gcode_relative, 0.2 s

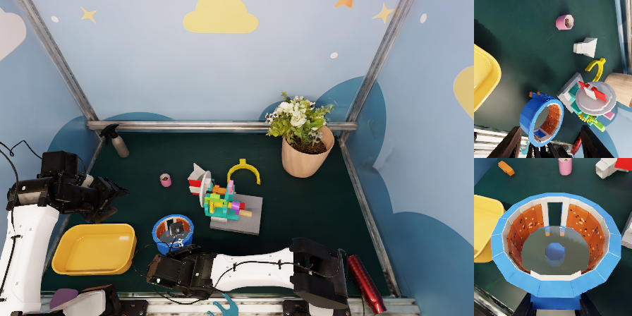R 146 109 126, 62 38 -69, 39 -91 -15, 38. L 248 277 253, 43 -34 -84, 62 -57 54, 61. Camera -117 -63 898, 63 0 -77, 0 -100 0

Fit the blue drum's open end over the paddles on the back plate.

T1 G91 G1 X6.8 Y5.8 Z33.0 A5.9 B-0.3 C-2.3 S0.0
T2 G91 G1 X-0.4 Y-0.2 Z1.8 A-0.3 B-0.7 C0.3 S61.7
